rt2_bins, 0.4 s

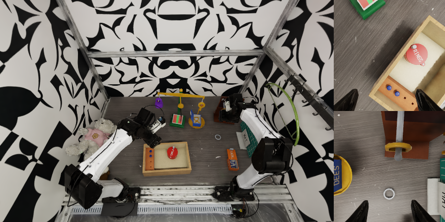R 397 -315 166, 40 -4 -91, -11 -99 -1, 57. L 250 127 202, 28 -34 -90, -77 -63 0, 78. Camera -123 63 903, 62 -1 -78, -1 -100 0

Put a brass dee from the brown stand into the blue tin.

0 138 126 125 128 129 129 89 128 128 128 128 128 128 32
